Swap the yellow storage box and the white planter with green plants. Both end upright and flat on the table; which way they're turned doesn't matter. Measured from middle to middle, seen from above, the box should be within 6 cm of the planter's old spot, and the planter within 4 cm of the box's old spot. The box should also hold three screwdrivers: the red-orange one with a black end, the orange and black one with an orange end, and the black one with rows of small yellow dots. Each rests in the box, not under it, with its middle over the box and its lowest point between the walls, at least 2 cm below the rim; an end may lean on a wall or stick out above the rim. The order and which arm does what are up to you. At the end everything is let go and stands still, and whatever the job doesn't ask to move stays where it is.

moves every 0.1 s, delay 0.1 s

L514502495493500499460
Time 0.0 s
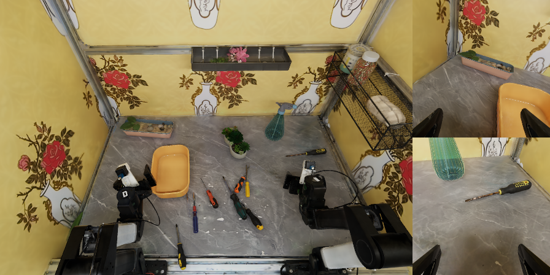C551 R593706367516543589599498483092 L426687364480512597596481522093

L528505491486500499460
L538505487480500498471
L534511486475497499491
L529526483469493500495
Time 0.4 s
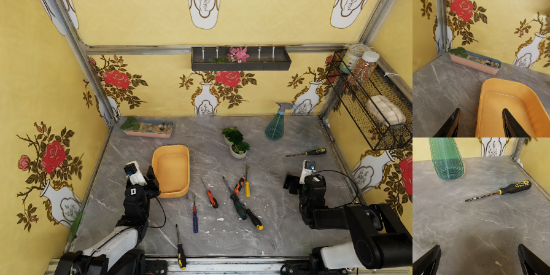C551 R593706367516543589599498483092 L440683362488520597597480516046

L527534479466492501500
L525531477467491501500
L524525476469491501500
L524521476471490501500
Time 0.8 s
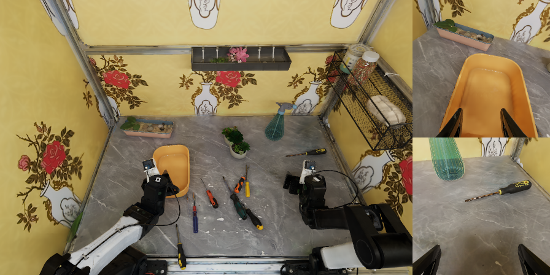C551 R593706367516543589599498483092 L454689358489548587597485521045

L525519476471491500500
L525517476472490500500
L525515476473490500500
L526514475474491500500
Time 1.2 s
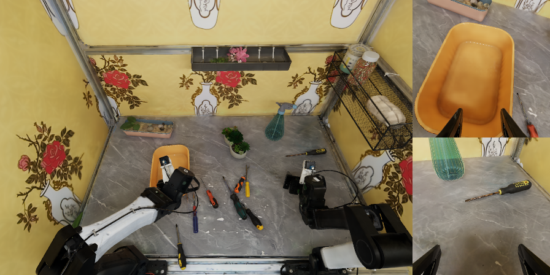C551 R593706367516543589599498483092 L469692354487571569595490529045

L528515475473492499500
L529515475473493498500
L531515476472493497500
L531516476472493497500
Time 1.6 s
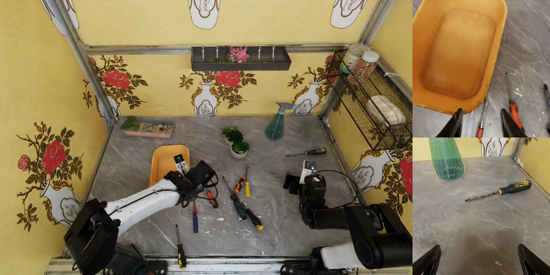C551 R593706367516543589599498483092 L482696350488586550594494535045

L530516476473494497500
L519513478479495498500
L515511479481496499500
L513509481483496499500
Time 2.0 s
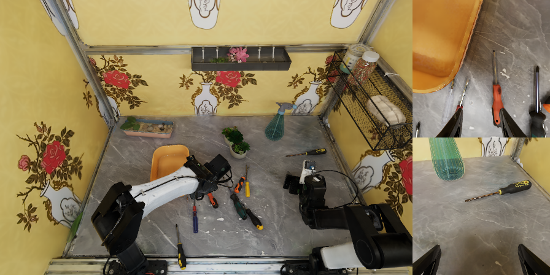C551 R593706367516543589599498483092 L491699347491594533592495539045

L516508485484497499500
L514508486485497500500
L505506487488498502500
L503505487490498502500
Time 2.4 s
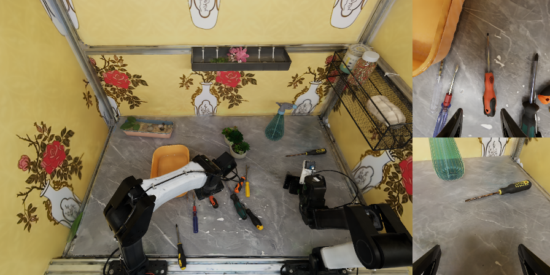C551 R593706367516543589599498483092 L497701346494597522591496541045

L501504488491498502500
L503504489491498502500
L504504490491498502500
L504505490491499502500
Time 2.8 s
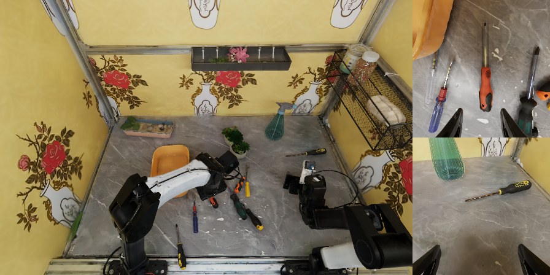C551 R593706367516543589599498483092 L499702345496598518590496543045

L503505490491499502500
L501504490492499503500
L498503491494499503500
L496502491495499504500
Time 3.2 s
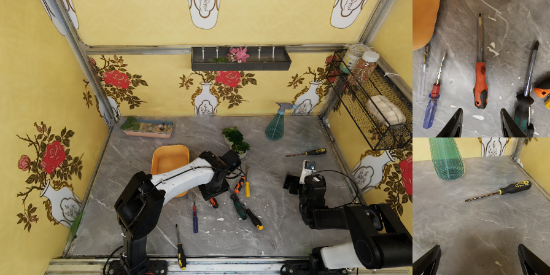C551 R593706367516543589599498483092 L502703345497599514590497543045

L494501491496499504500
L494501492496499504500
L494501493496499504500
L495501494497499504500
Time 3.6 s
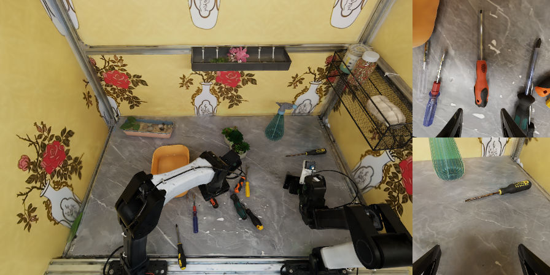C551 R593706367516543589599498483092 L501703343496599512590498544045

L496501495498500503500
L497501497
hold
hold
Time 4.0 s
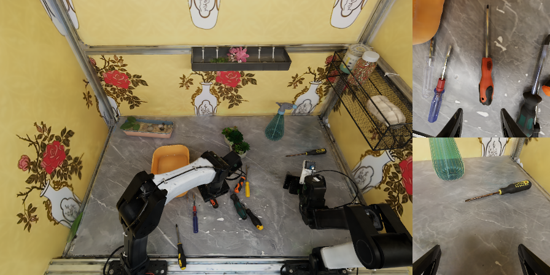C551 R593706367516543589599498483092 L501703342494599510590501544045

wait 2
L506511500
L511521498
L511521498
L507523499
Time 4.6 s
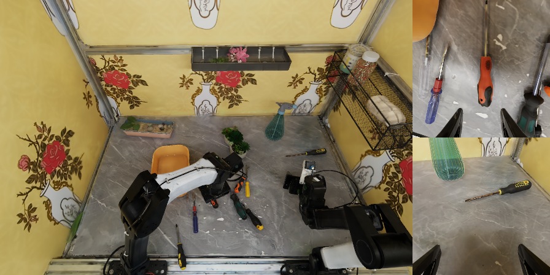C551 R593706367516543589599498483092 L503707341493599509590502543045

L502523502
L501518503
L501518503
L500517504
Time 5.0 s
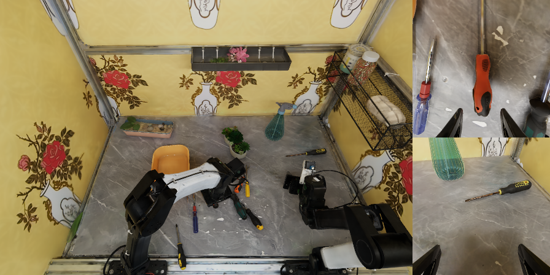C551 R593706367516543589599498483092 L504712341493599509590502543045

L499517503
L498515503
L498513503
L498512503
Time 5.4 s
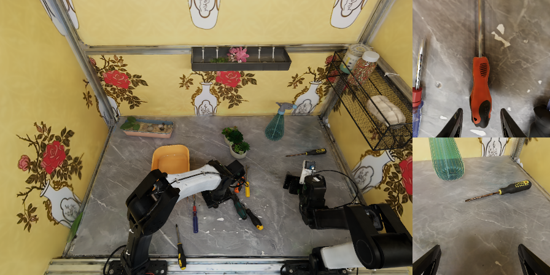C551 R593706367516543589599498483092 L504715341493599510590502543045

L497513503
L497515503
L497514503
L497511503
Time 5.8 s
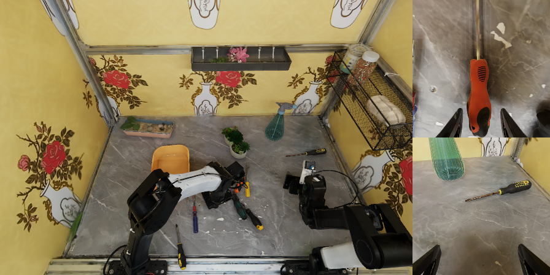C551 R593706367516543589599498483092 L504718341494599510590502543045

L496507503
L496505503
L496505502
L496504502
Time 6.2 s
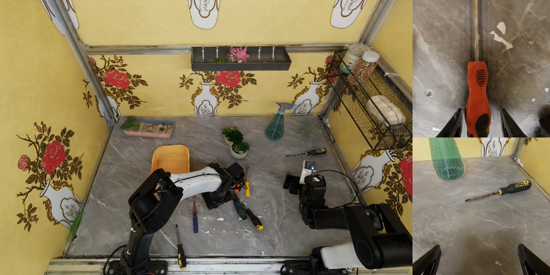C551 R593706367516543589599498483092 L504719342494599510590501543045

L497502502
L499501501
hold
hold
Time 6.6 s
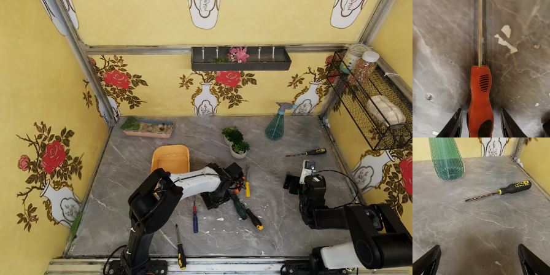C551 R593706367516543589599498483092 L503719342494599510590501544045

hold
hold
L499500500500500500460
L499500500499500500460
L500500499499500500476
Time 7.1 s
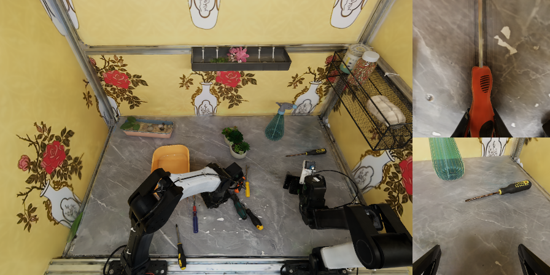C551 R593706367516543589599498483092 L503719342494599511590501544024

L500500499499500500477
L500500499499500500477
L500486499
L500472499
L499460500
L500450502501502498490
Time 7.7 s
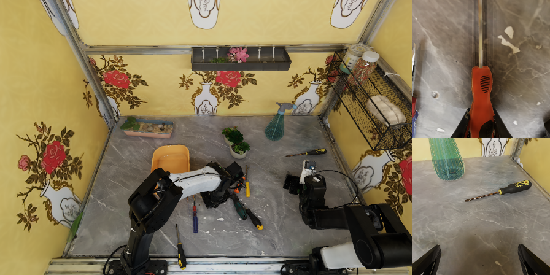C551 R593706367516543589599498483092 L503715342492599509590504544024

L490450505501503498490
L480450508501505498490
L471456511501506498490
L468461512501507498490
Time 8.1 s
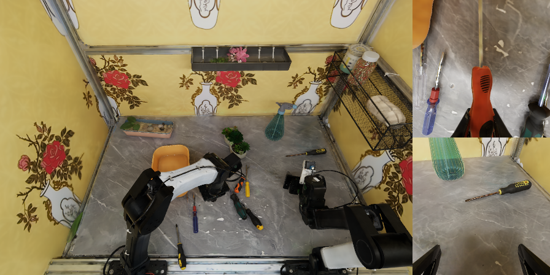C551 R593706367516543589599498483092 L496705346492599509591504541024

L468465512501508498490
L468469512501509498490
L467474512501510497490
L466477513501511497490
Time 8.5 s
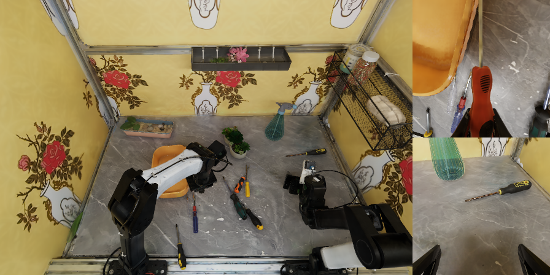C551 R593706367516543589599498483092 L485699352492599509593504537024

L466483512501512497490
L466488511501513498490
L467494511501515497490
L469496514502517497490
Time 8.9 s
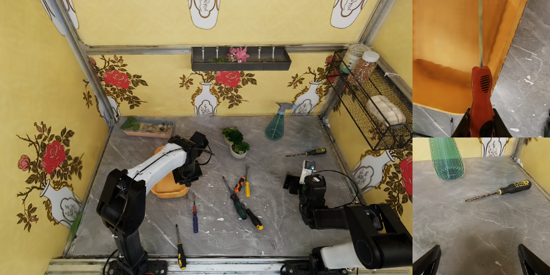C551 R593706367516543589599498483092 L471699356492599507596505529024

L476502514503520496490
L483508514504523495490
L494517510505518495490
L503520509506513495490
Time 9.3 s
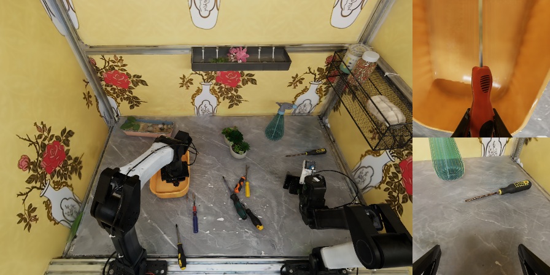C551 R593706367516543589599498483092 L463706357494600505599506513024

L508514509507508495490
L510512511507505495490
L510511511506503495490
L509512509505501496490
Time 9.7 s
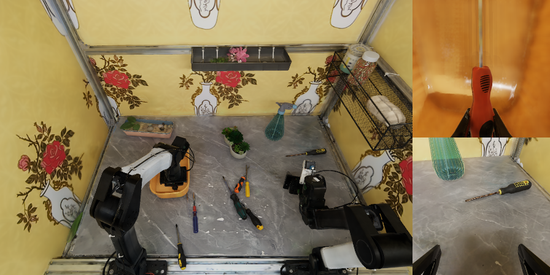C551 R593706367516543589599498483092 L463710358495600508600504509024

L508512507504501497490
L507511506503501497490
L507508506503501497490
L507507506503501497490
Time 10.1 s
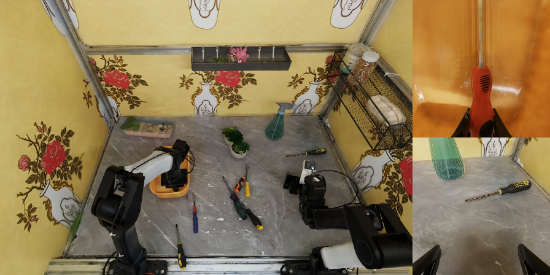C551 R593706367516543589599498483092 L463715358496600509600503509024

L507507506503501497490
L507508505502501497490
L507506504502501497490
L507503504502501497490
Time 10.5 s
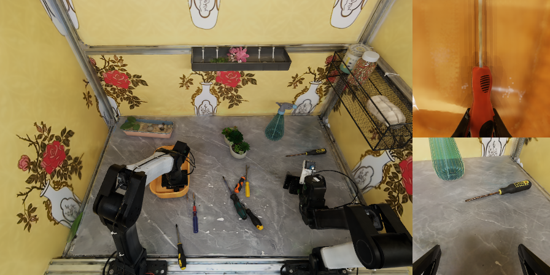C551 R593706367516543589599498483092 L463717358496600509600503508024

L506500504503501497490
L506499503502500497490
L506499503502500497490
L506499502502500497490
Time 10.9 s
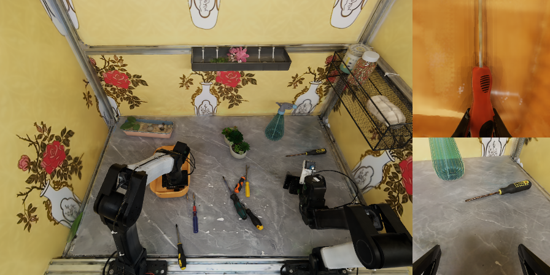C551 R593706367516543589599498483092 L464718359497599510600502508024

L505499502
L504499501
L503499500
L503499500
L502499500
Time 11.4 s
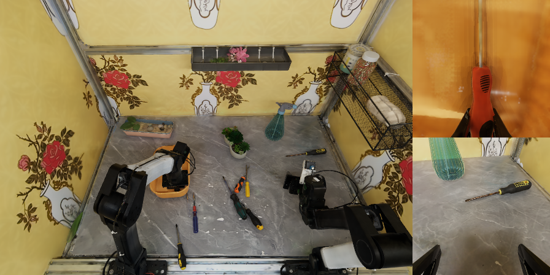C551 R593706367516543589599498483092 L464718359497599510600502508024

L502499500
L501499500
L501499500
hold
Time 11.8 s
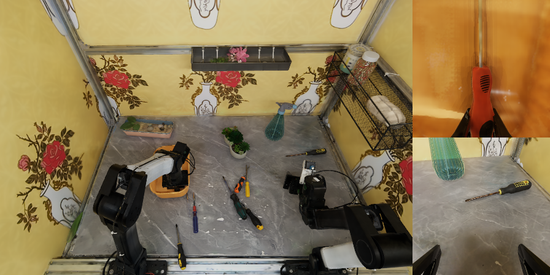C551 R593706367516543589599498483092 L464718359498599511600501508024

hold
hold
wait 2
L500499500499500501514
L500499500500500501514
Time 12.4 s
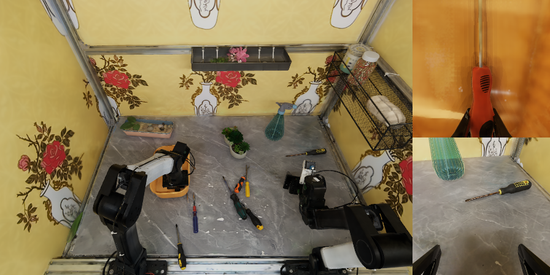C551 R593706367516543589599498483092 L464718359498599511600501508025

L500499501500500500513
L499499502
L499499502
hold
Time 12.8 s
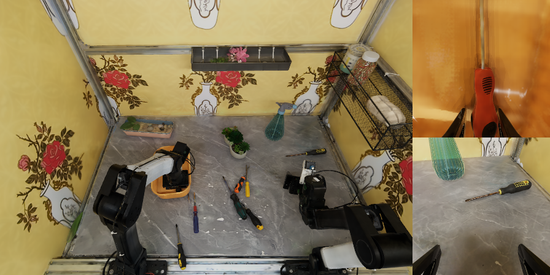C551 R593706367516543589599498483092 L465718359499599511600500508037

L499485502
L498471502
L499458502
L499451501
L505452497502507500500
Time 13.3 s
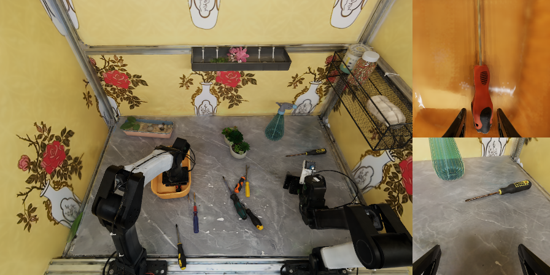C551 R593706367516543589599498483092 L465709361500599512600499508037

L511458493502513499500
L522469490501517499500
L532477490501519498500
L539485492502518498500
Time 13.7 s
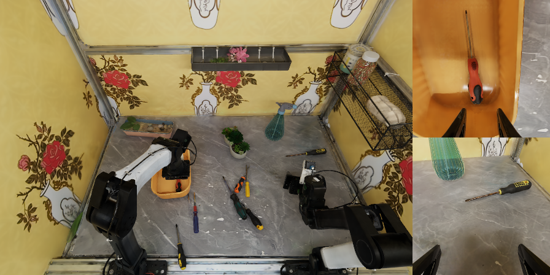C551 R593706367516543589599498483092 L471698360503599515600498497037

L541490494502517498500
L541495496503515499500
L542500499503513500500
L542507500502512501500
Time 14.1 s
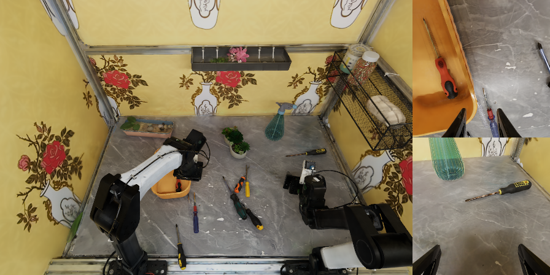C551 R593706367516543589599498483092 L485695357508598517598495480037

L542511501502510501500
L542510502503509501500
L542509504504508500500
L543508506505507500500
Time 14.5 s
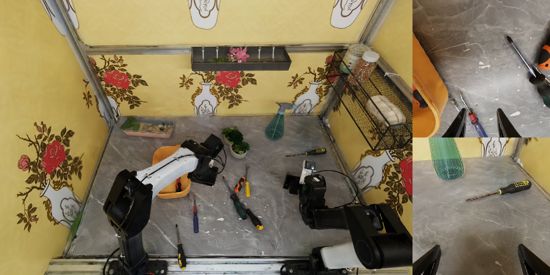C551 R593706367516543589599498483092 L500698354510598515594496467037

L543509507506507501500
L543510507506507501500
L541510506506506501500
L528508507505504501500
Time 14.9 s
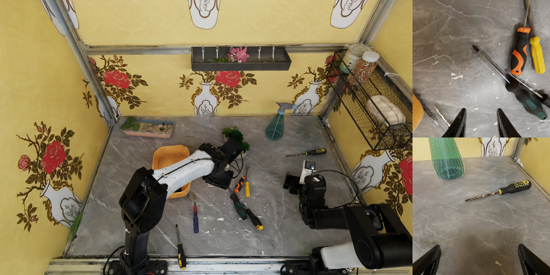C551 R593706367516543589599498483092 L514701353512598517591497458037

L524507508505503501500
L521506508505503501500
L522506508505503501500
L520508507505502502500
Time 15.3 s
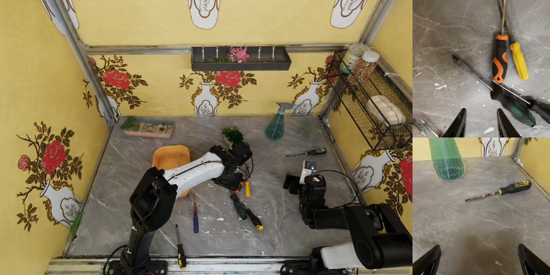C551 R593706367516543589599498483092 L519702353512597519589497455037

L514507506504502502500
L512506507503501501500
L510505508503501501500
L511505508503501501500
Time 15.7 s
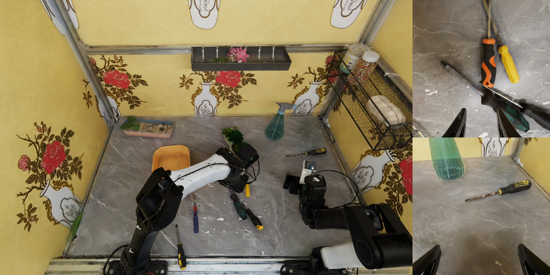C551 R593706367516543589599498483092 L524702353513597520588498452037

L511507507503501502500
L510508505503501502500
L511508504503501502500
L508507504503501502500
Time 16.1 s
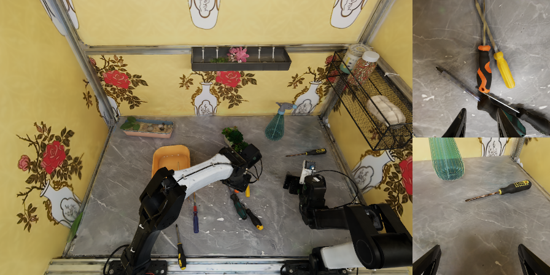C551 R593706367516543589599498483092 L526703353513597520587499451037

L505505506503500501500
L503505507503500501500
L502505507
L502505507
L502505507
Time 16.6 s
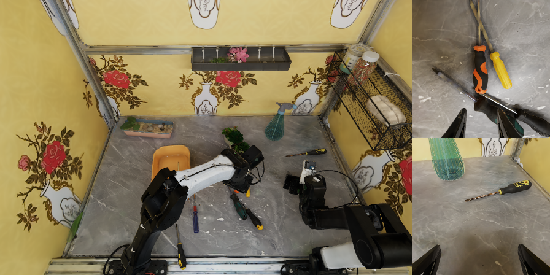C551 R593706367516543589599498483092 L527703353513597521587499451037

L501505506
L501504504
L501501503
L501499502
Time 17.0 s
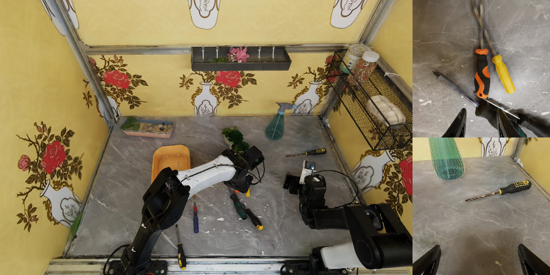C551 R593706367516543589599498483092 L527705354512597523587501451037

L501498501
hold
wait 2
L503511504499499501500
L505519508
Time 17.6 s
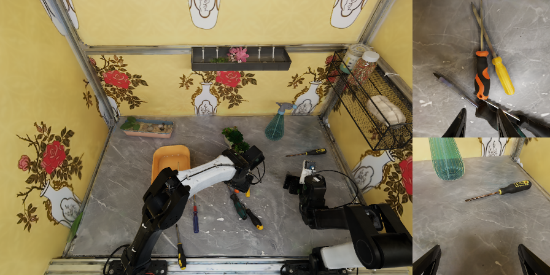C551 R593706367516543589599498483092 L528705355512596523587501451037

L505521508499498501500
L503522505
L502517504
L502515504
